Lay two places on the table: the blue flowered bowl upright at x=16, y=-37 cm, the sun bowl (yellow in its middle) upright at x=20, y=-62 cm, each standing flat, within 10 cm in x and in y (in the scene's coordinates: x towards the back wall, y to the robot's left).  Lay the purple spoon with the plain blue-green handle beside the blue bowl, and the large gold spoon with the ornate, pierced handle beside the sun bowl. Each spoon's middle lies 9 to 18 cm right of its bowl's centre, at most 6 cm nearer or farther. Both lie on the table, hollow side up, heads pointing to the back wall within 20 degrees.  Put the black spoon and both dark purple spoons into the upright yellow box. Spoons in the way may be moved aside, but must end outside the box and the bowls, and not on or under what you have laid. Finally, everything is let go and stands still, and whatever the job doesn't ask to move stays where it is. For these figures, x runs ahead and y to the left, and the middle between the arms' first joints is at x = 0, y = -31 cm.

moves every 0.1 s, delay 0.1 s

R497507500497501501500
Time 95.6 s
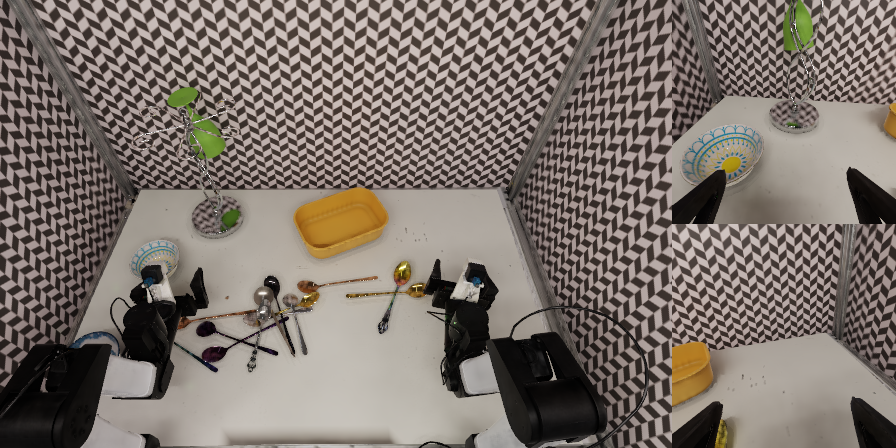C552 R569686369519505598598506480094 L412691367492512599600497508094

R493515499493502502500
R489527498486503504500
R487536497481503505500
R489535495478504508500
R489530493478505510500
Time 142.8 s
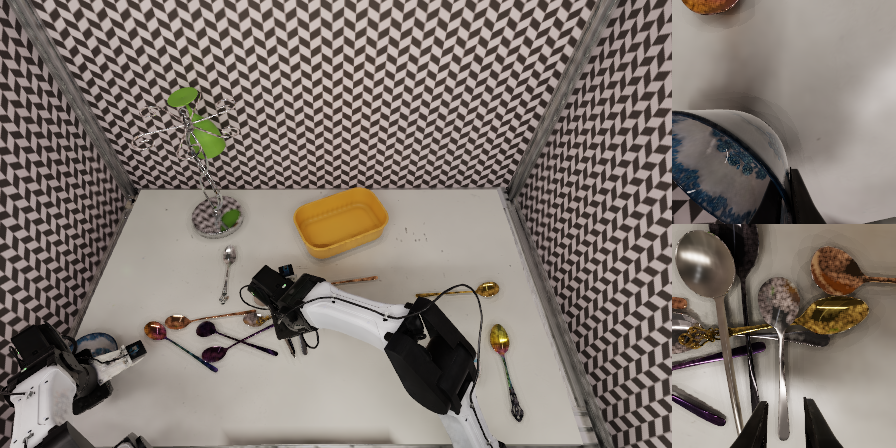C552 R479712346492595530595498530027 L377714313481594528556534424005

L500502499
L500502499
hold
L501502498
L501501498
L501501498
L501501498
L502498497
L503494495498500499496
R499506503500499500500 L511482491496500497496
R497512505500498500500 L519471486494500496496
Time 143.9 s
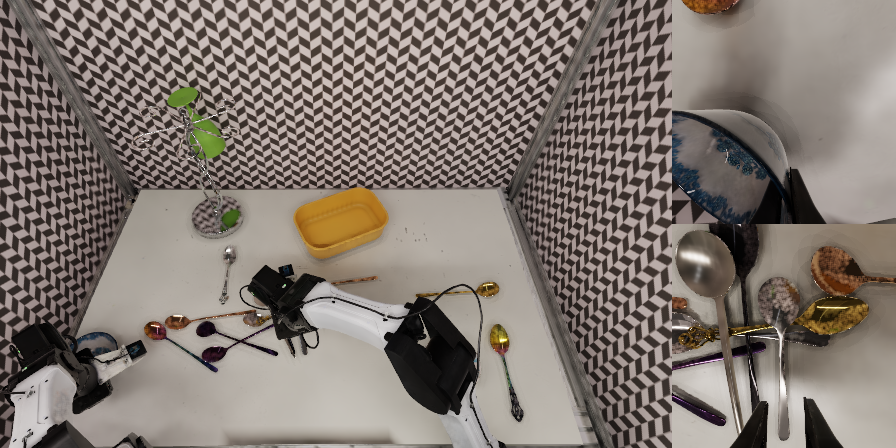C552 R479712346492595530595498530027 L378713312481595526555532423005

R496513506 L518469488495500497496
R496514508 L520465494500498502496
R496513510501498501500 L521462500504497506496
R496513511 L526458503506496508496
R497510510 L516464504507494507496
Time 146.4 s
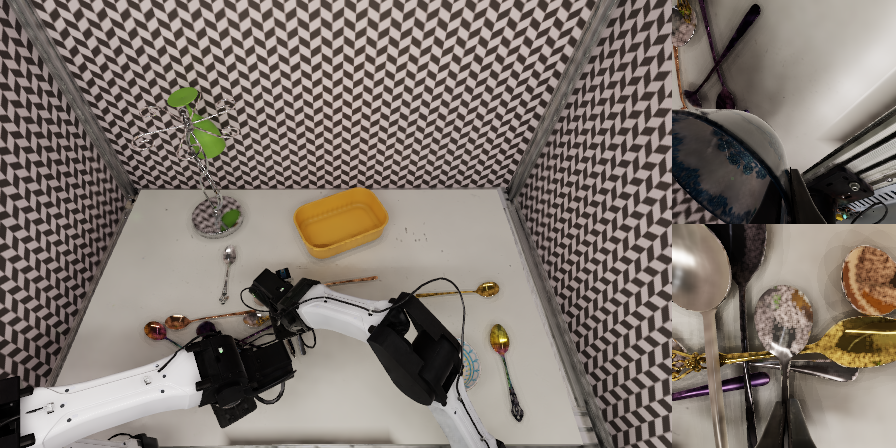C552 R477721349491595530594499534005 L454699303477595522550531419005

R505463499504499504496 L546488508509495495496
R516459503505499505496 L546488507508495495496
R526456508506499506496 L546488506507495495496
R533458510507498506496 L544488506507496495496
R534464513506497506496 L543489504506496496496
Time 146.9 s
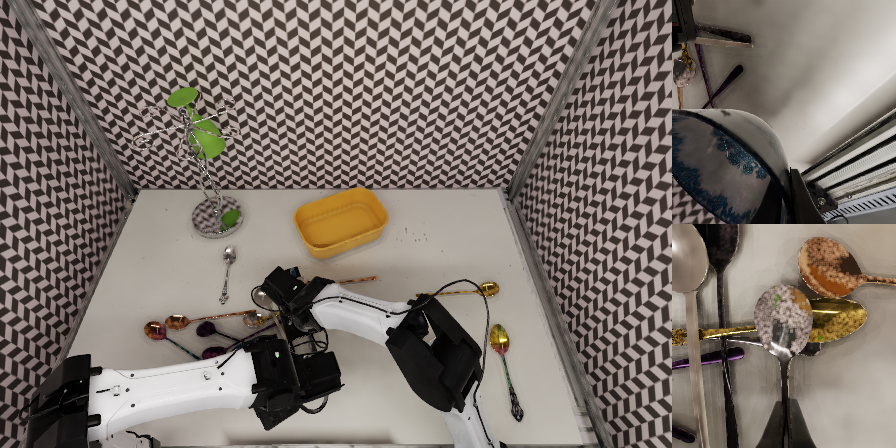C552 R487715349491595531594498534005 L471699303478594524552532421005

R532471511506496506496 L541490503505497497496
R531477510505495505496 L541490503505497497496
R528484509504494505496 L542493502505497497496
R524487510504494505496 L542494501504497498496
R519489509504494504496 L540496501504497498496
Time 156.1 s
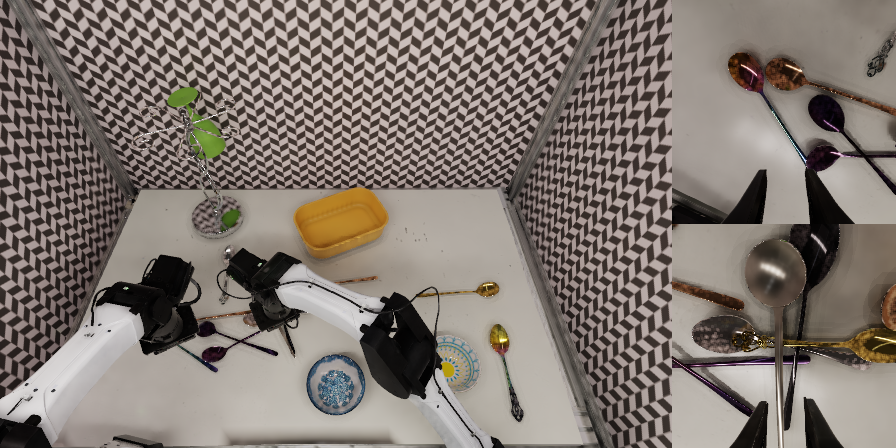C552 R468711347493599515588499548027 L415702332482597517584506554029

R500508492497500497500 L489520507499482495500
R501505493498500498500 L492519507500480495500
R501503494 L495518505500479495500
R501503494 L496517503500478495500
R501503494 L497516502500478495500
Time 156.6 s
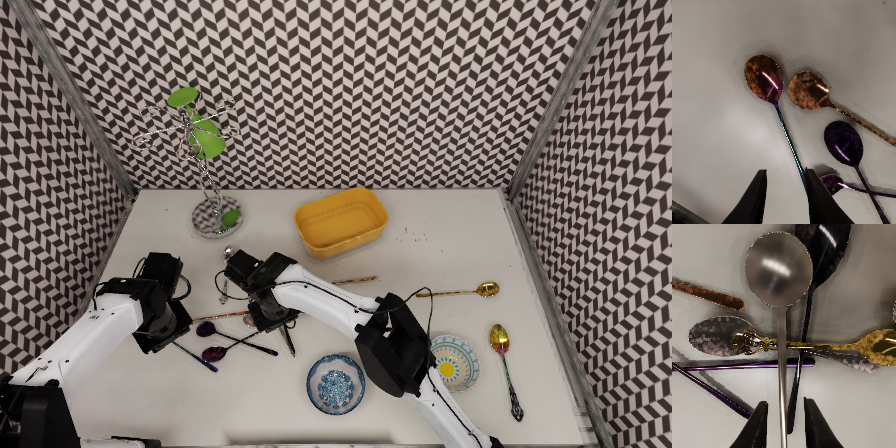C552 R468712347493599514588499548027 L412707334483598512572504570029

R501503494 L499515501500477496500
R501503495 L499514501500479496500
R502502496 L499514500500480497500
R503502497 L499514500500485497500
R503502499 L499514499499488498500
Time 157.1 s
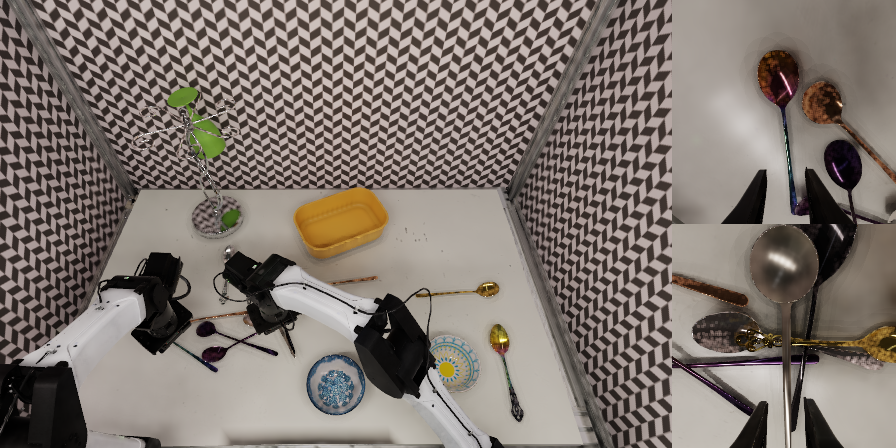C552 R468712345494599513588499548027 L411711334484598509554501584029

R502502499 L500512498499492499500
L500509498499494499500
L500507498499496499500
L500506498
L500506498
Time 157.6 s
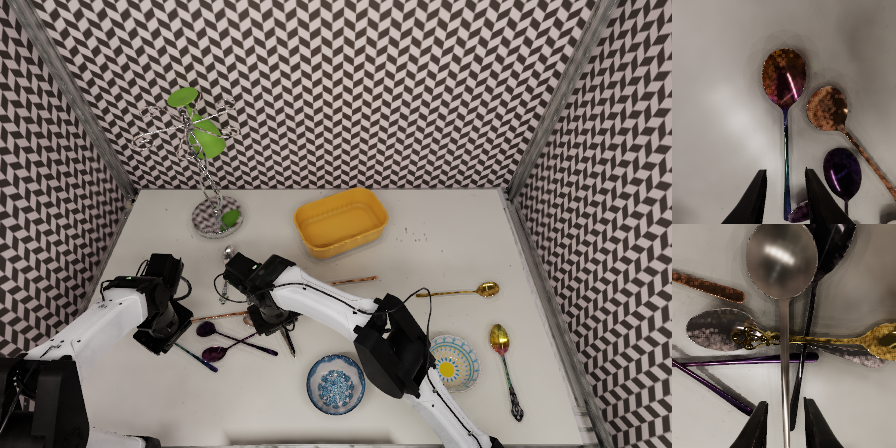C552 R468713345495599513588499548027 L411712334484598508550501587029

L500506498
L500506498
L500504498
hold
hold
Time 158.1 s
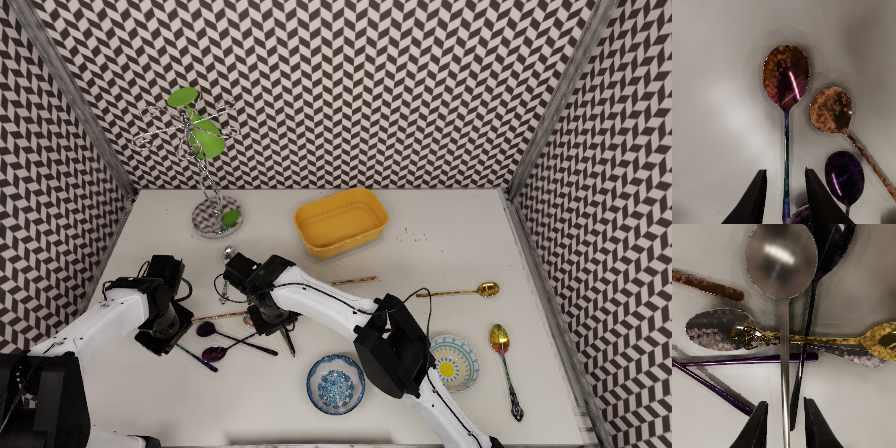C552 R468713345495599513588498548027 L411713334485599507548501587029

hold
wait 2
R499502501 L498504500
R498505500500499500500 L498509501
R497509501 L497514502500501500500
R497511501 L497515503
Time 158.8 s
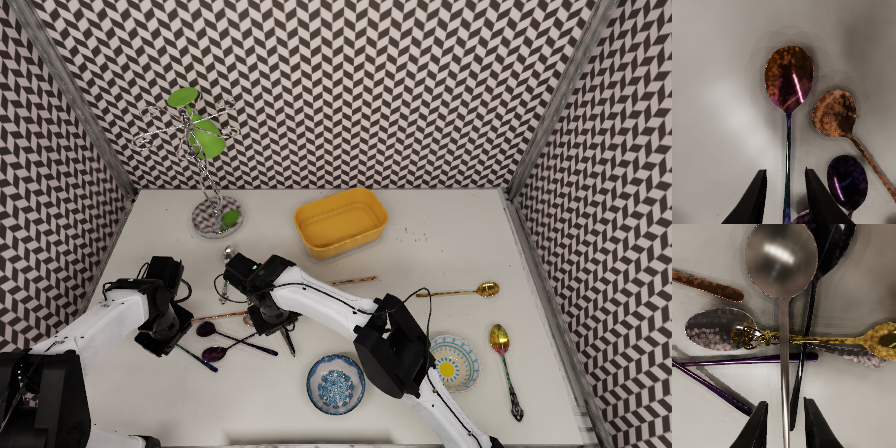C552 R468713345495599512588498548027 L411716334485599506547502588029

R496510502 L498510504
R496511502 L499508505502503500500
R495511502 L499507505502503500500
R496510502 L499507504
R496510502 L499507503
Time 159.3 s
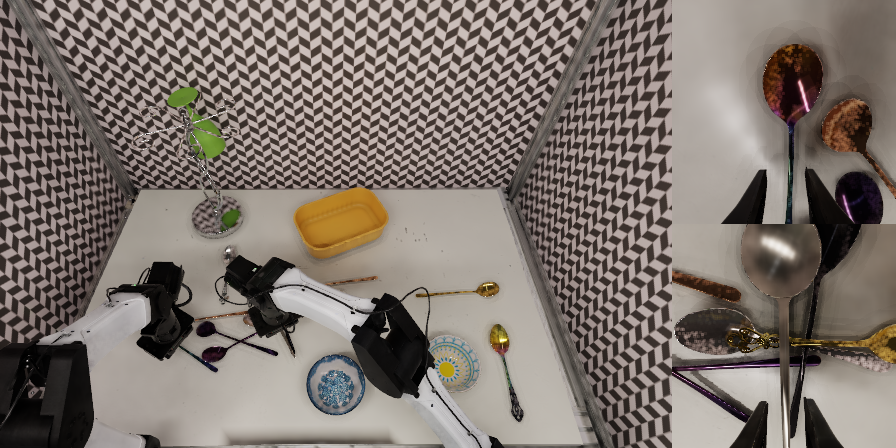C552 R468715345495599512588498548027 L410720334485599507547501588029

R496510502 L499507504
R496510503 L499508503
R496510503 L499508503
R496509502 L500505503
R497507502 L500503502
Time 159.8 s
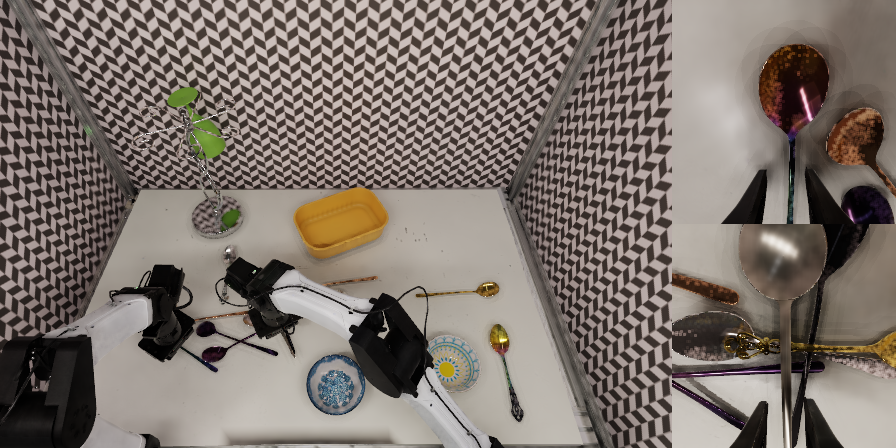C552 R468717345495599512588498548027 L410722334485599507548501588029

R497506502 L500503501
R497505502 L500503501
R497505502 L500503501
R498504501 L500503501
R498502501 L500503501
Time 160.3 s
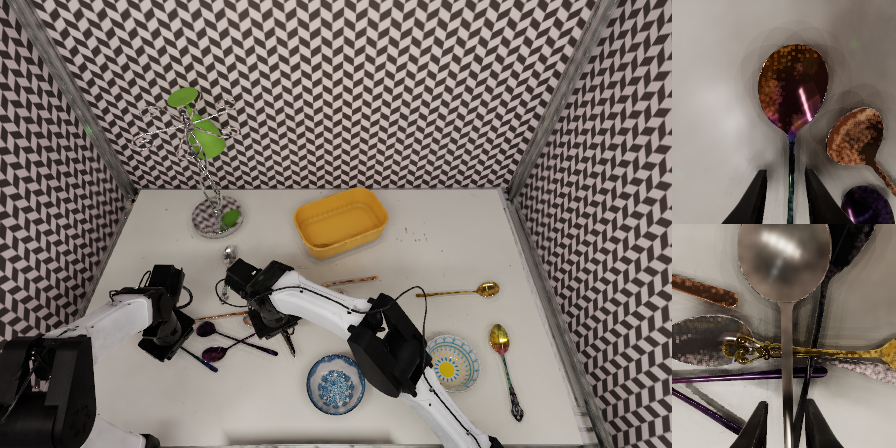C552 R467719345495599512588498548027 L410722334485599507548501588029

L500503501
L500503501
L500503501
L500503501
L500503501
L500503501
L500502501
L500501501
L500500501
L500499500
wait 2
L500499501500501500472
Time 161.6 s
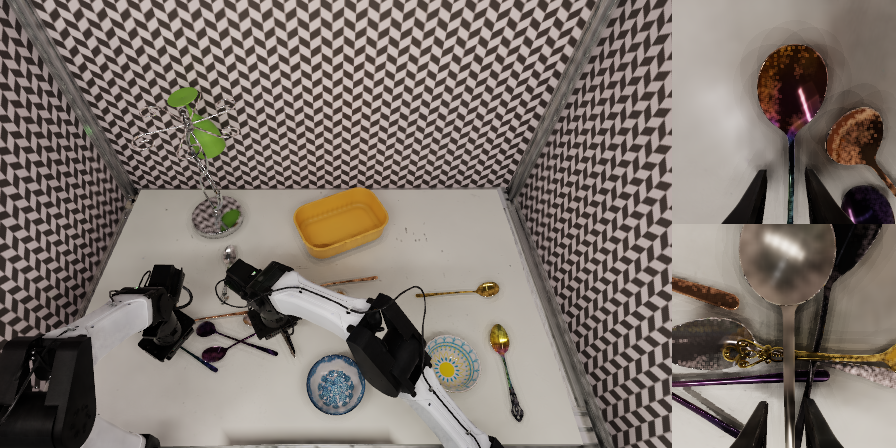C552 R467719346495599513588498548027 L409722335485599507548501588029

L500500500500501500472
L500499500500501500490
hold
hold
hold
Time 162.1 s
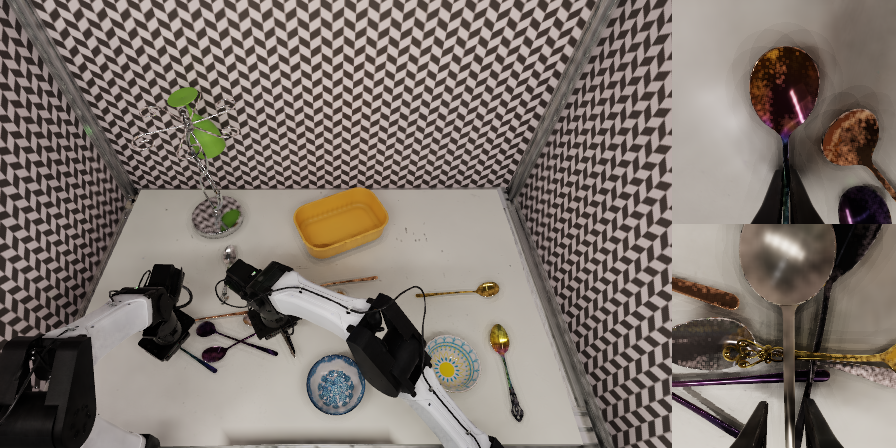C552 R467719346495599513588498548027 L410722335485599508549500587004

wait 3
R500499500
R500498500 L497498493
L493497486499500500498
L493493486
L495488490
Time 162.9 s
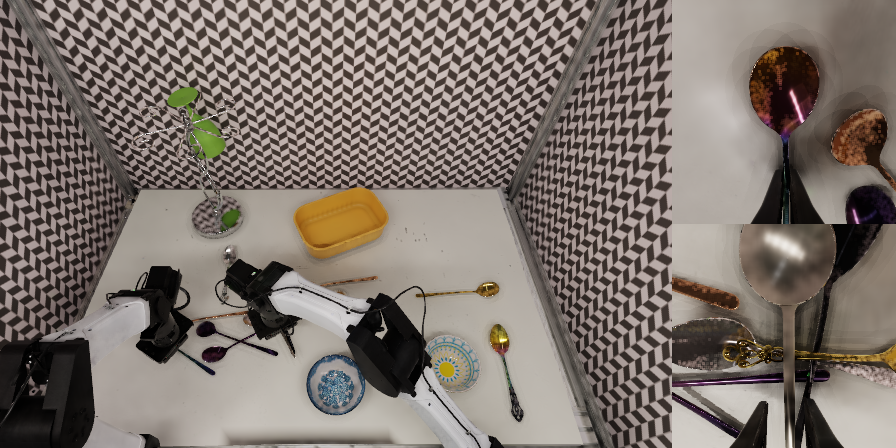C552 R467719346495599513588498548027 L408722332485599507549502587004

R500498500500499500472 L499485497501501500498
R500499500500499500472 L500483500503501501498
R500499500500499500490 L500478501504500501498
R501499500500500500494 L500475500504500501498
R501499500500500500494 L503466500505501501498
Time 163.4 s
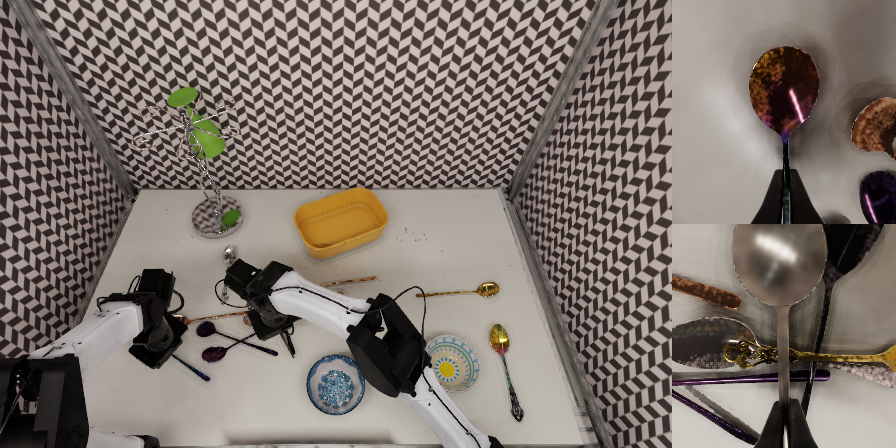C552 R467719345495599513587498549006 L408718329485599506549502587004

R500499500500500500494 L507458500506503501498
R501495500 L517455503508505501498
R501491500 L526457505509506500498
R501487499500500499494 L534466505508506500498
R502483499 L536473504507505499498
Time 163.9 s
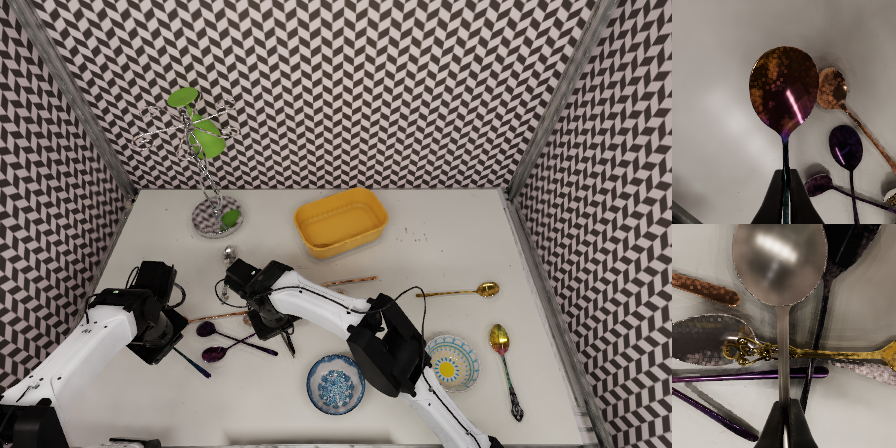C552 R467717345495599512587498549006 L415705330487598515557495582004

R505477500 L538478503506505499498
R508472500 L539480503505504499498
R519471507 L541483503505504498498
R529471514502501502494 L541485503505504498498
R537472519503502503494 L541490503503503499498
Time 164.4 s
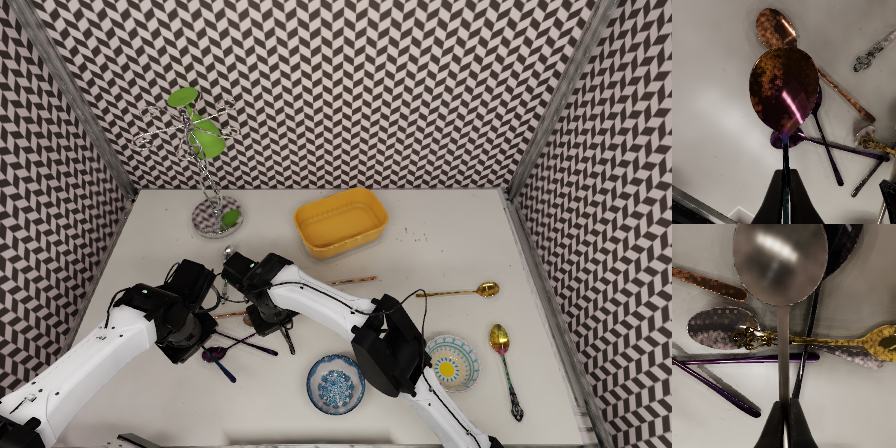C552 R469712345497599511586497550006 L433700328493598519568490573004

R544472522504503504494 L541492503503503499498
R542474524506503505494 L543492504503504499498
R539479521506502505494 L542492504503504499498
R538484520505501505494 L544492505504504499498
R538486520505501505494 L544493504503504499498
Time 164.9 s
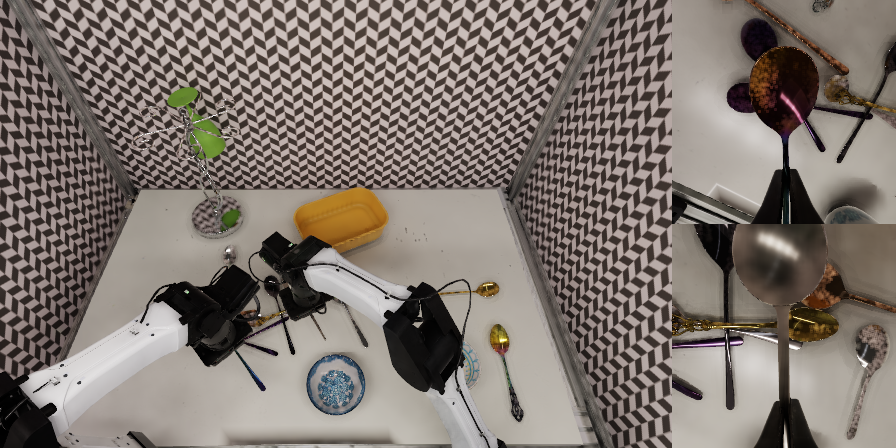C552 R488707352498599512589496546006 L451700327496598518576491564004

R539487520505501505494 L544493503503504499498
R539486520506501505494 L545493504504504498498
R539486520506500505494 L545493504504504498498
R539486520506500505494 L546493503504505498498
R539488520506500504494 L547493504504505498498
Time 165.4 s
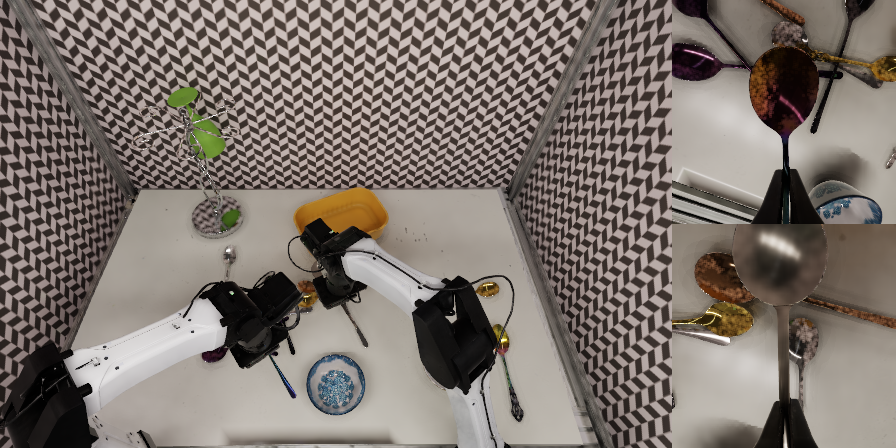C552 R506707359497599513590497543006 L468700325500598518582490556004

R539489520506500504494 L548493503503506498498
R539490519506500504494 L547494503503506499498
R539492519506500504494 L547494502503506499498
R538494520507500505494 L547495500503506499498
R537495521507500505494 L546495499503506499498
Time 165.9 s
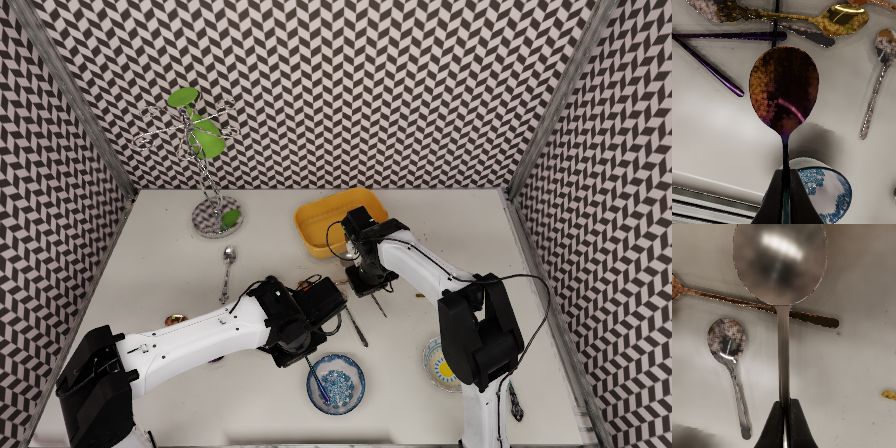C552 R524708367496599515592497540006 L489699325504598519589488544004

R533498520508500505494 L546496499503506500498
R529501519508500504494 L545497499502507501498
R526502517508500504494 L544498499502507501498
R519503514508500504494 L543501498502507502498
R515505512508500504494 L543504496502508503498
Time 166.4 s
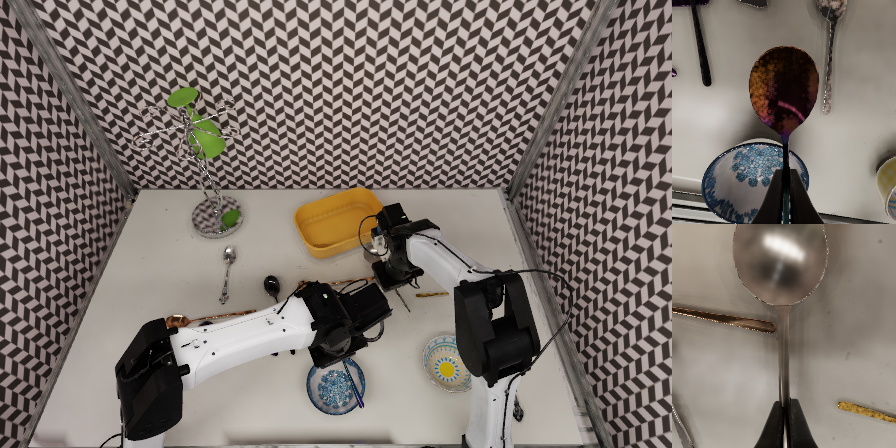C552 R536713372495598518593498538006 L506699324506598519592488536004

R511506510507500504494 L541505496502508503498
R507504508506501504494 L538510496501508504498
R505503508506502504494 L535514497501508505498
R503504505505502503494 L534519498501509505498
R502506503504502503494 L531523498502509505498
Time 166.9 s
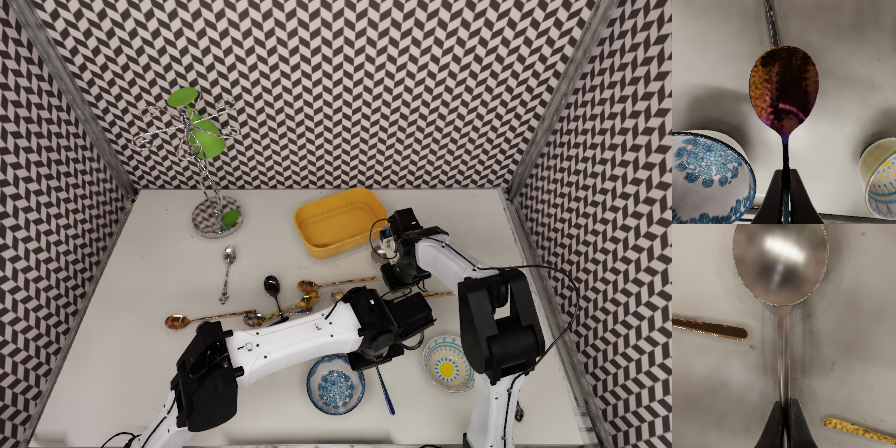C552 R539717373494598520593498537006 L524706323505598517596491525004

R502503503504502503494 L519517498502507504498
R502503504504502503494 L513516498502507504498
R502503504504502503494 L510515499502508504498
R502505504503502502494 L511515501502509504498
R502506503503502502494 L510519500502510504498
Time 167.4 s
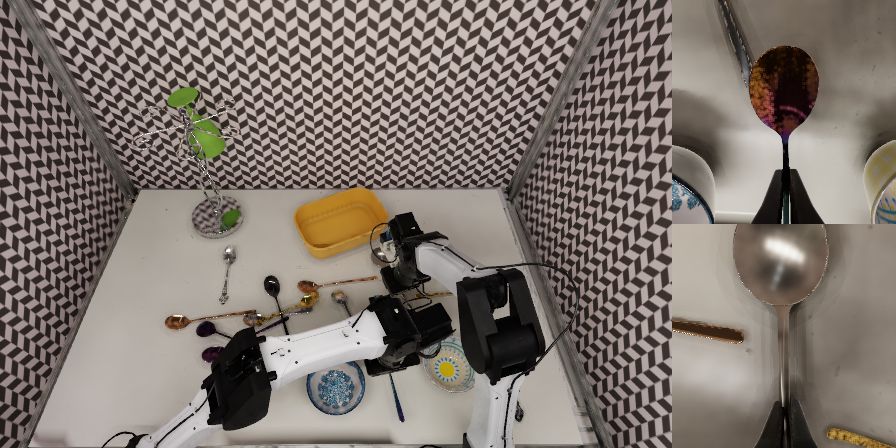C552 R539719373493597522593498537006 L529713322502599516599495516004

R502505503503502502494 L506517499502510504498
R503505502502502502494 L505514499503510503498
R503503502501502502494 L506511500503510502498
R502502502501502502494 L506513500503509502498
R502502501501502502494 L504516500502507503498
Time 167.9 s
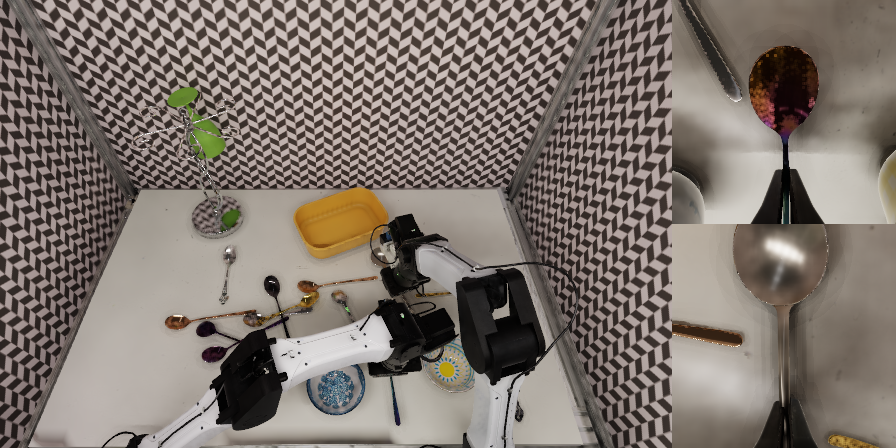C552 R539720373493597523593498537006 L530716322502599516600498506004

R502502502501502502494 L503518500502505504498
R502502501 L502518499502504504498
R502501500 L502516500502502503498
L503509500502502501498
L504506501
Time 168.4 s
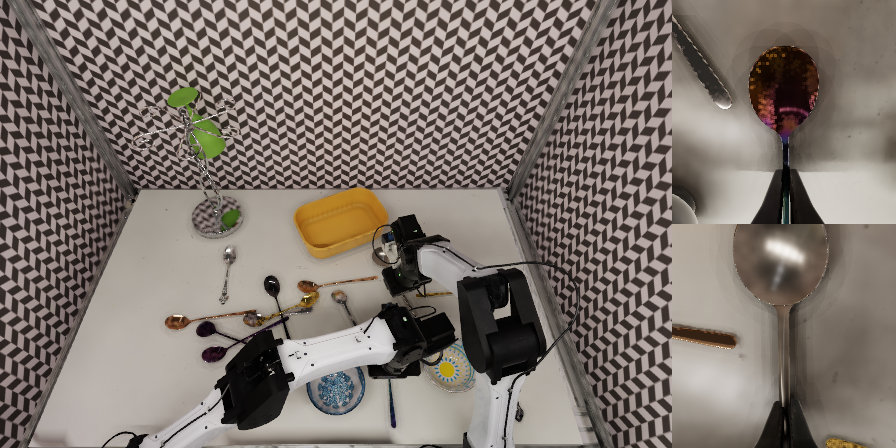C552 R539721374492597523593499536006 L529720322499599515600500503004

L503506500
L502506500
L502506500
L502506500
L501506500
